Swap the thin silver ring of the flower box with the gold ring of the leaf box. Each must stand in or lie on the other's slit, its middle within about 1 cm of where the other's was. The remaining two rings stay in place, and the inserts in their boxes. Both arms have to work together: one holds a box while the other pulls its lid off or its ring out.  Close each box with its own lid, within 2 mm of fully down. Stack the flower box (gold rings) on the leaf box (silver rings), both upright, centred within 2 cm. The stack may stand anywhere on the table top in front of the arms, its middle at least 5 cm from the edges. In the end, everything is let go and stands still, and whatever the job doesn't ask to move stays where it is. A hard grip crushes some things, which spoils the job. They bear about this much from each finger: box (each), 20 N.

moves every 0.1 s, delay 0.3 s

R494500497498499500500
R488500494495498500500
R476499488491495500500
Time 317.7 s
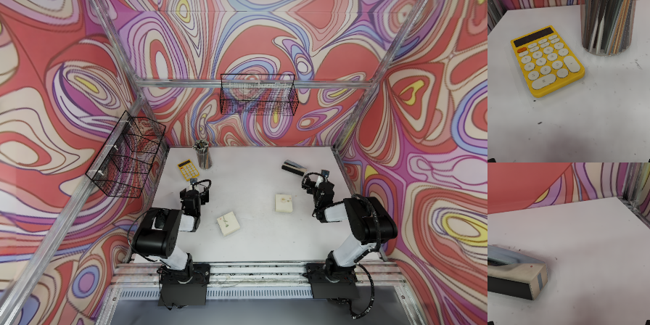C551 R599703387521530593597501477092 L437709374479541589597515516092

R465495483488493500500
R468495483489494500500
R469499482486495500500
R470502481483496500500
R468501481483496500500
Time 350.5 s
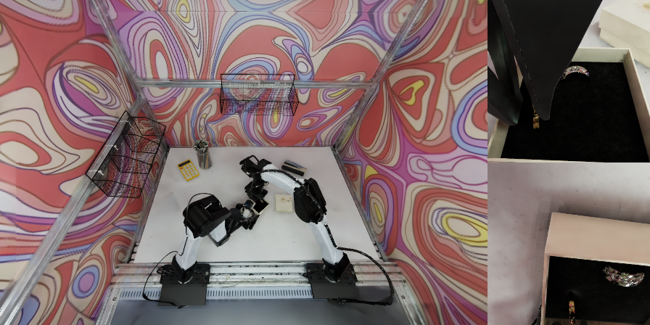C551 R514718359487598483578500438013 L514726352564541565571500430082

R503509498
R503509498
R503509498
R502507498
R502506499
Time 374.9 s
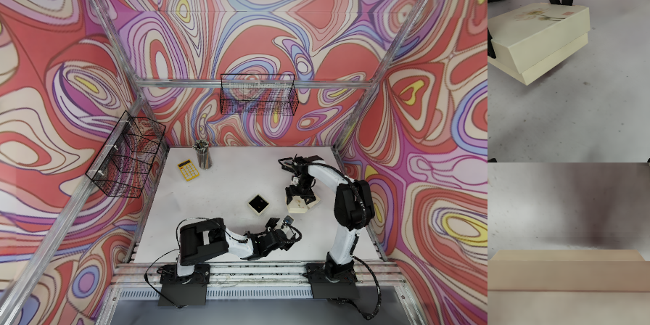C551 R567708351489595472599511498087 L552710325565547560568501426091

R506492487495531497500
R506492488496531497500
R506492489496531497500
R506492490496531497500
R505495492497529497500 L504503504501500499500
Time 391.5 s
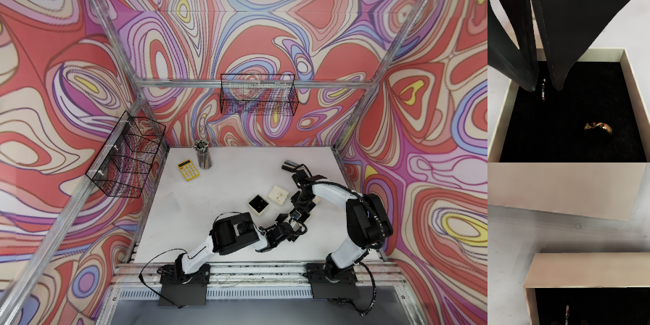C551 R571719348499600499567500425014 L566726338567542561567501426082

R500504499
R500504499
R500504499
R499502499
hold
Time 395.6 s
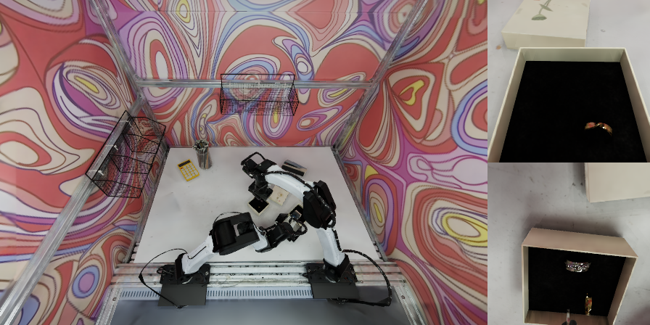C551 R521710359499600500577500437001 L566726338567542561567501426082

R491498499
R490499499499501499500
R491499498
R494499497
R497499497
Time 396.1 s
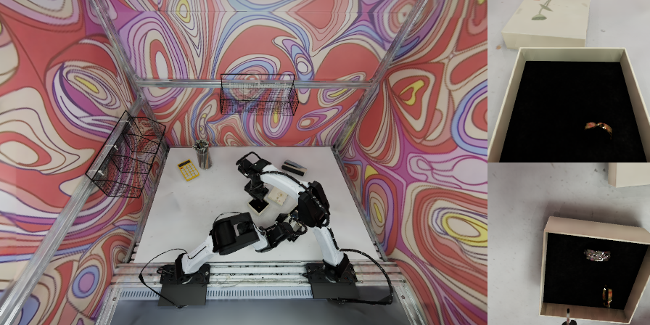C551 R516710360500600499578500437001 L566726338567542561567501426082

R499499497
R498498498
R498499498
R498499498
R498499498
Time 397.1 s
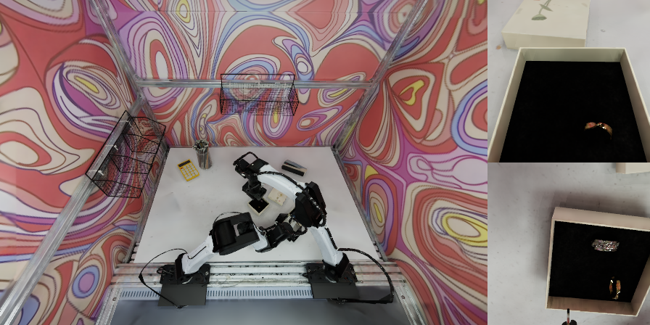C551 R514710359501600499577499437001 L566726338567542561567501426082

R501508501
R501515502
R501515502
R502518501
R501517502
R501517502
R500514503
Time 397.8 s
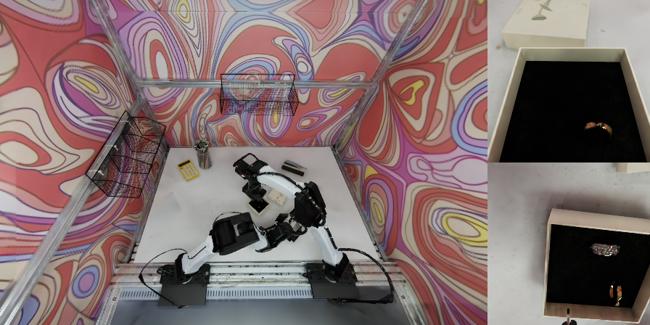C551 R514712359501600498577498437001 L566726338567542561567501426082

R500513503
R501514502
R502514501
R502514501
R502511501
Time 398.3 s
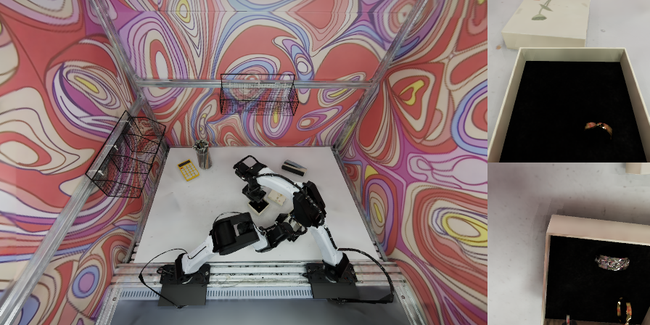C551 R514717359501600499577499437001 L566726338567542561567501426082

R501508501
R502507501
R502506501
R502506500
R503506500
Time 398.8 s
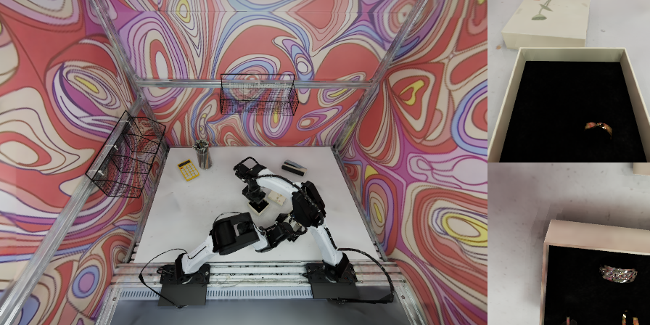C551 R514719359500600499577499437001 L566726338567542561567501426082

R503505500
R502503501
hold
hold
R500503500
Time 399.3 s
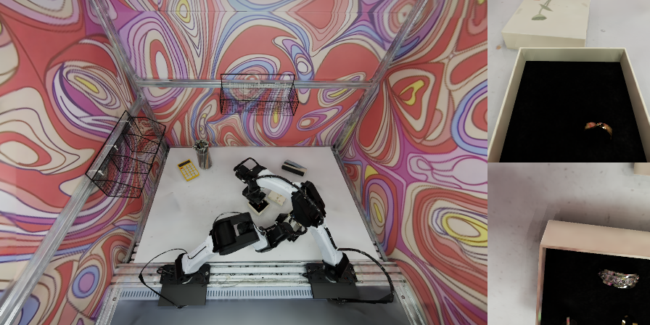C551 R514720359501600498577498437001 L566726338567542561567501426082

R500506500
R500506500
R499505499
R500504499
R500504499
R500504499
R500504499
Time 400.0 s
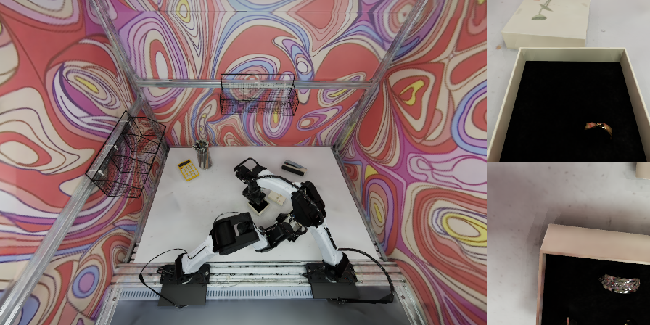C551 R515721359501600499577499436001 L566726338567542561567501426082

R500504499
R500504499
R500503499499500500513
R500503499499500500513
R500502499499500500510
hold
R499491500
R499485500
R499477500
R499470500
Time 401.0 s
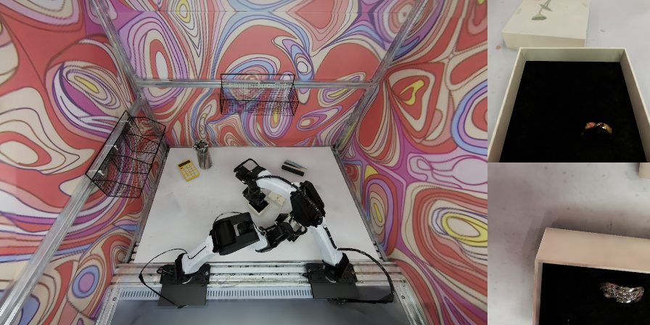C551 R515722359501600499577498436013 L566726338567542561567501426082

R502465496500501501500
R507463491500503501500
R511469486500505501507
R512470486501507502507
R511473487502507503500
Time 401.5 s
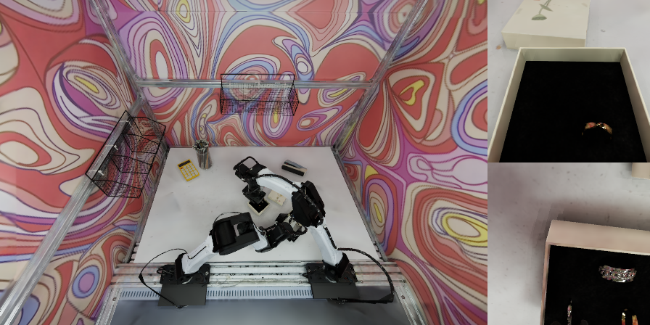C551 R515719359502600498577497436013 L566726338567542561567501426082

R506477492503507503500
R504480494503506504500
R502481496503506504500
R502481495503506504500
R501480496504505504500
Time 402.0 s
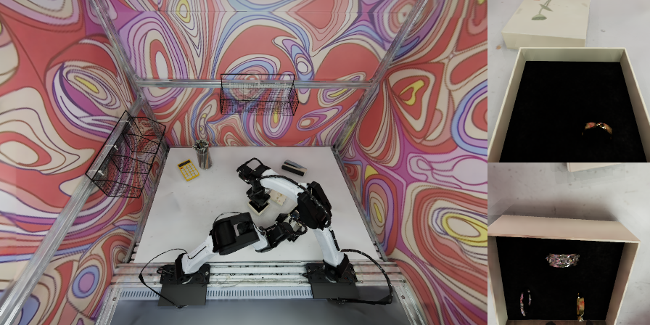C551 R520716354504600496573494432020 L566726338567542561567501426082

R499479498504504505500
R497479500504503505500
R496479501504502505500
R496480501503502504500
R497480500503502504500
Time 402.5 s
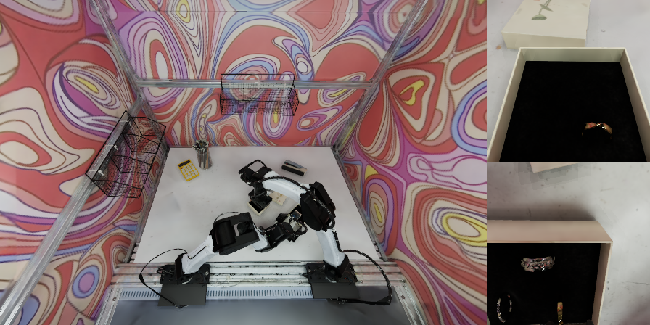C551 R522716352504600495570494429020 L566726338567542561567501426082

R497479500503502504500
R497481500502501503500
R498487499
R499495499
hold
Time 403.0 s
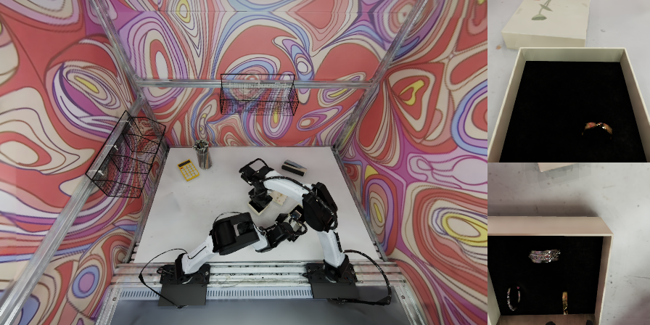C551 R521713352501600498569498428020 L566726338567542561567501426082

hold
hold
R499502500
R500503500
R500503500
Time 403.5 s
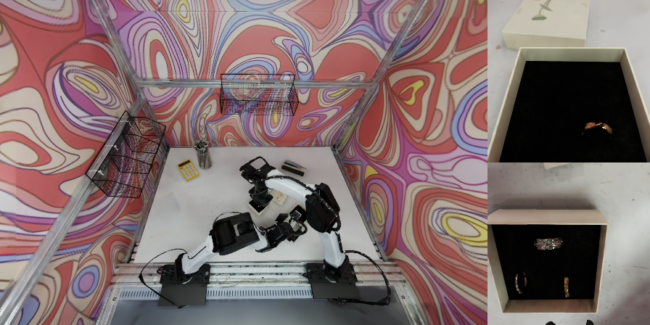C551 R521711352500600498569499428020 L566726338567542561567501426082

R500503500
R500503500
R500503500
R500503500
R500503500
R500503500
R500503500
R500503500
R500502500
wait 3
R500504501
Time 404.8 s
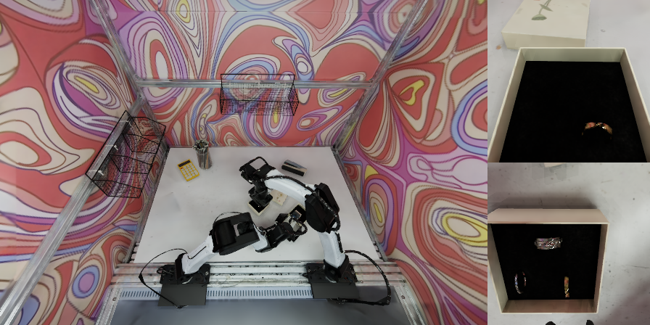C551 R521711352500600498569498428020 L566726338567542561567501426082

R500508502501501500500
R500513502
R501516501
R502517500
R502516500
R502511500
R502510500
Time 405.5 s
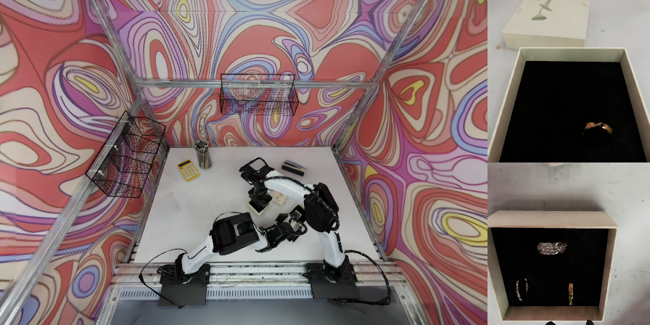C551 R520714353500600499569499428020 L566726338567542561567501426082

R502511500
R503513499
R503512498
R503509499
R502506499
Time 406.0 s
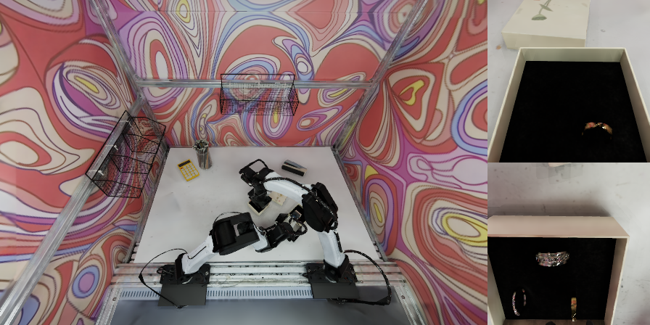C551 R520717353499600499569500428020 L566726338567542561567501426082

R503504499
R503504498
R504505498
R503503499
R502502500
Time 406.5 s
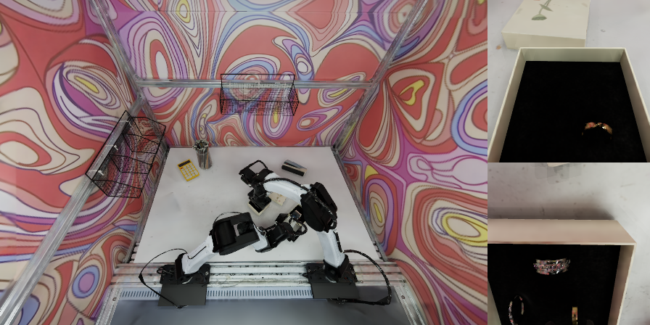C551 R520718353499600499569500428020 L566726338567542561567501426082

hold
hold
R501500500500500500495
R501500500500500500495
R501500500500500500492
R501499501500500500493
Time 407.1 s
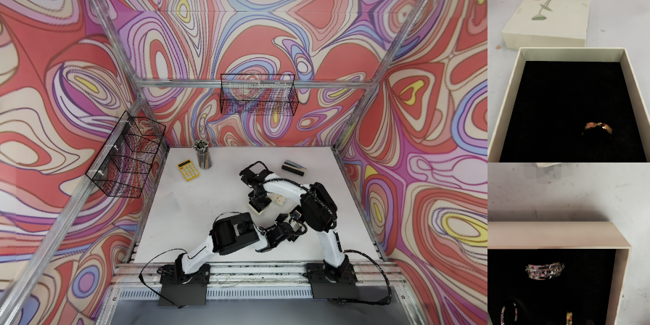C551 R521719352500600499569499427019 L566726338567542561567501426082

R501499501500500500494
R501499501500500500495
R500499501500500500495
hold
hold
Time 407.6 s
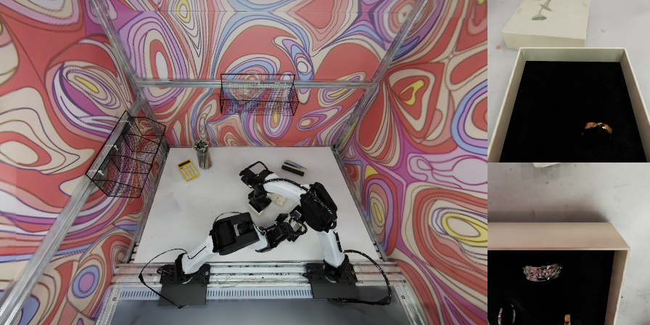C551 R521720352500600498569499427004 L566726338567542561567501426082

hold
R500499500500500500506
R500496500
R500492500
R500481500
R499470501
R506461501
R515455498
R531466494
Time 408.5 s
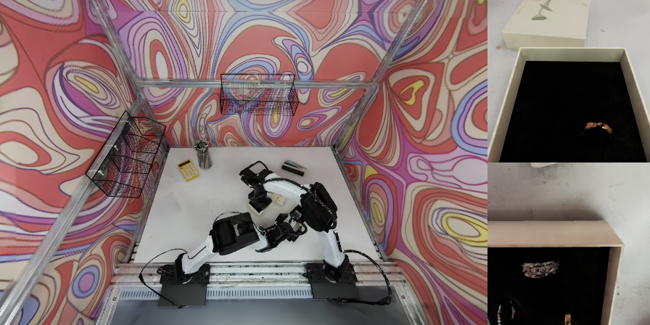C551 R521718352501600498569498427002 L566726338567542561567501426082

R541473496
R548483495
R533490497
R529494499503498502500
R529495501504498503500
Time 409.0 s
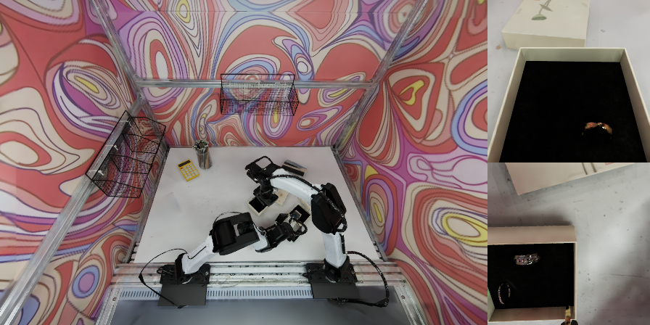C551 R530709351502600497567496426002 L566726338567542561567501426082

R538496499504498503500
R530492503504498503500
R530493504505497504500
R531495503505497503500
R537497498504497503500
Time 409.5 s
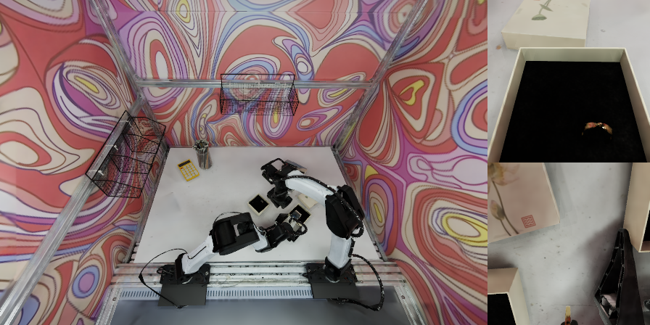C551 R545710349503600494565494425002 L566726338567542561567501426082

R530495501504497503500
R525494502505496503500
R520495502504496502500
R519496501504496502500
R518495502504497502500
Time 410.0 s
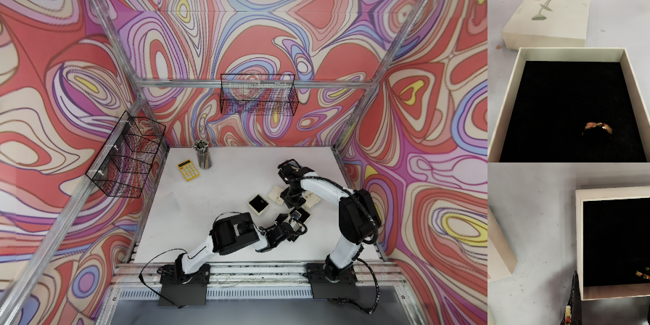C551 R559711348502600495564495424002 L566726338567542561567501426082

R515495502504497502500
R511495502504497502500
R509495502504497502500
R509495501504497501500
R509494501504498501500
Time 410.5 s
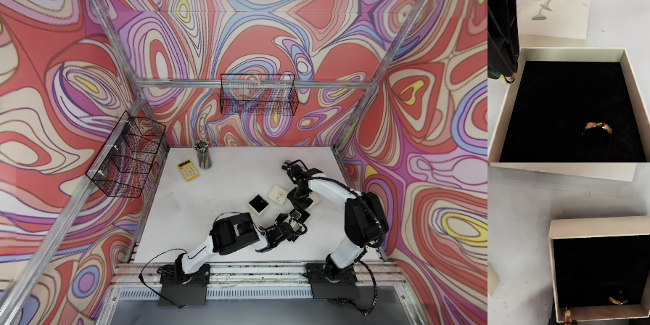C551 R567711348501600495565496424002 L566726338567542561567501426082

R509494501504498501500
R507494502504498502500
R504494502504498502500
R501494502504498501500
R499494502504498501500
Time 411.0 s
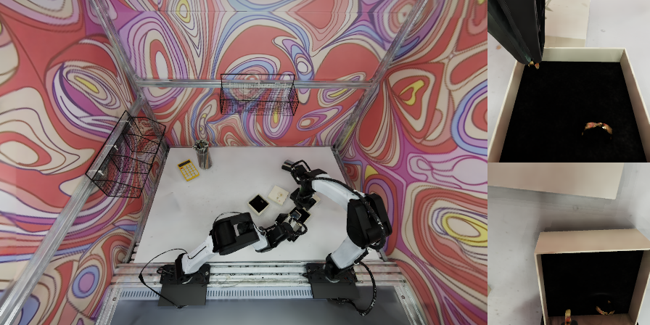C551 R570712347501600495566496425002 L566726338567542561567501426082

R499494502504498501500
R500494502503499501500
R500495501503499501500
R500497501
hold
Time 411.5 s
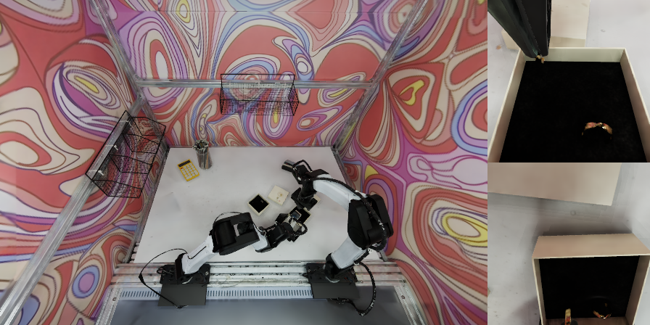C551 R571711348500600496566497425002 L566726338567542561567501426082

hold
hold
hold
R500507500
R499512500
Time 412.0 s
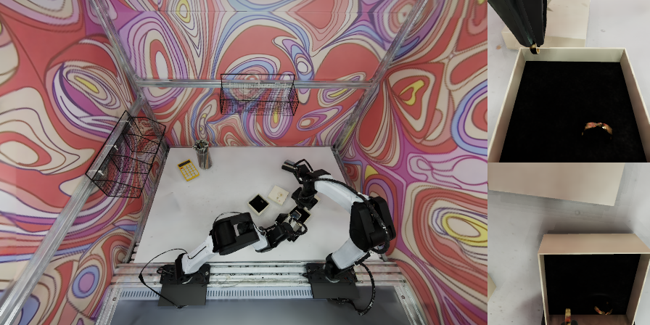C551 R571710348500600499567499426002 L566726338567542561567501426082

R499517500
R499517501
R499517502
R499515502
R500515502
R500515501
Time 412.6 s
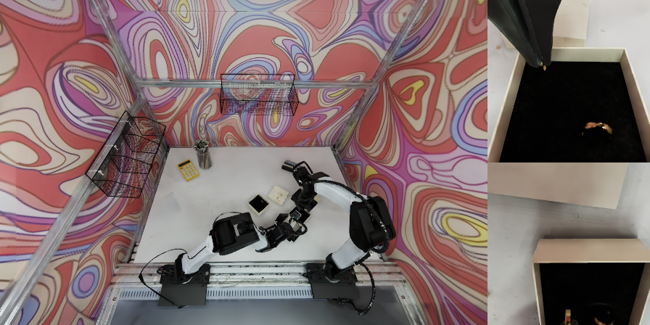C551 R571713348499600500567500426002 L566726338567542561567501426082

R500516501
R500515500
R500512500
R500509500
R500507500
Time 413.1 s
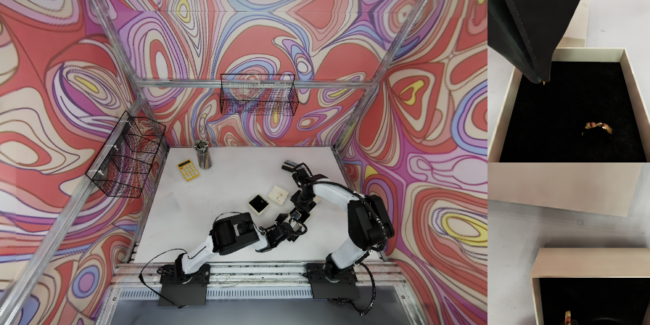C551 R571717348499600500567501426002 L566726338567542561567501426082

R500507499
R500506498
R500503499
hold
hold
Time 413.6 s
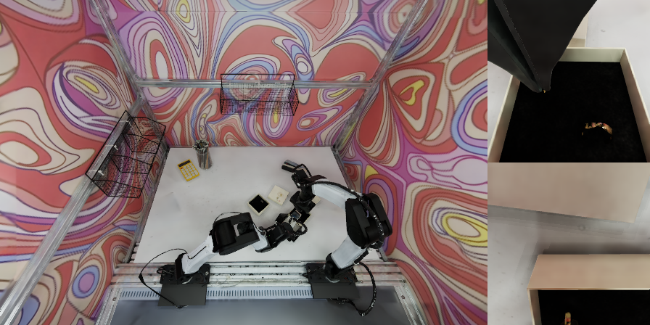C551 R571719348499600499567500426002 L566726338567542561567501426082

R500504499
R500507499
R500510499
R500510499
R500509499
R501509498
R501509498
R501509498
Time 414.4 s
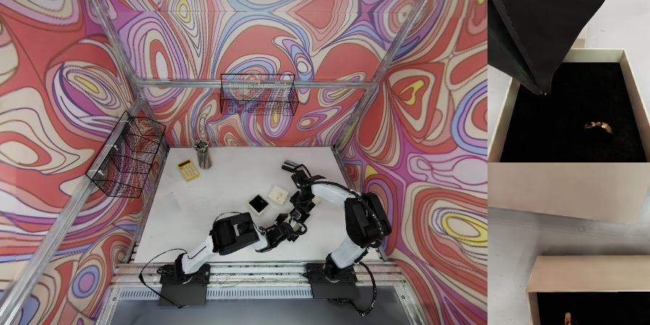C551 R571720348500600499567500426002 L566726338567542561567500426082

R500509498 L500500500500500500507
R500509498
R500509498
R501509498
R501500499
R500492500
R500479499
R501465499
R501468499
R501476498
R501484497
R501488499
R500488501
R499488502
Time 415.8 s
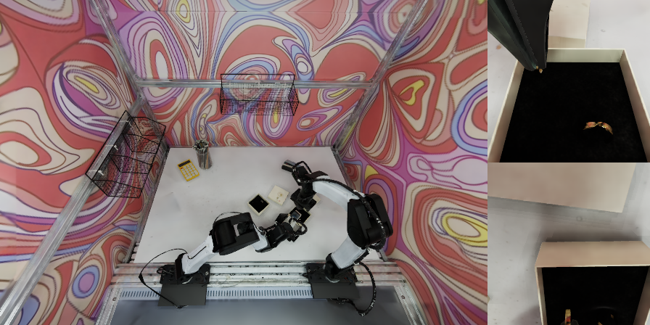C551 R571714348500600497567498426002 L566726338567542561567500426082

R499489503503500501500
R499492503
R500496501
R500500500
hold
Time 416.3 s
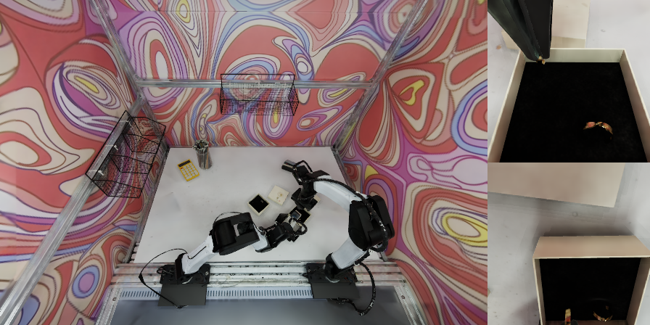C551 R571712348500600498567499426002 L566726338567542561567500426082

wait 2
R499505500
R499509500
R499515500
R500519499
R501520498
R501519499
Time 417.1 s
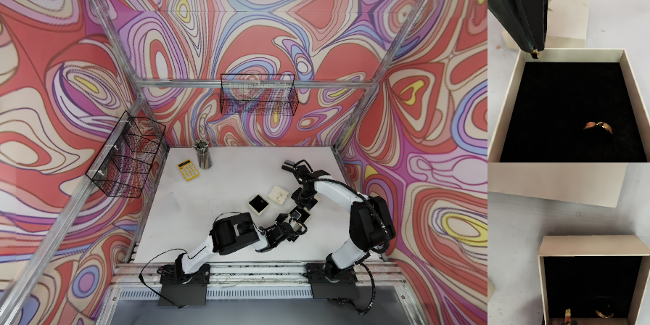C551 R571711348499600499567500426002 L566726338567542561567500426082

R500519499
R500520497
R501521496
R501521496497500499500
R501518497
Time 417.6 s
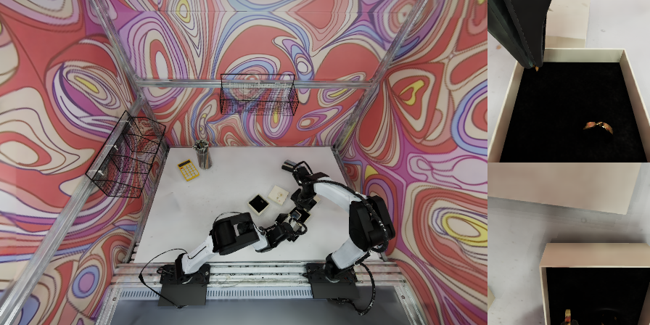C551 R571714349499600501567502426002 L566726338567542561567500426082

R501515497
R501512496
R501512495
R501512495497500499500
R502510496
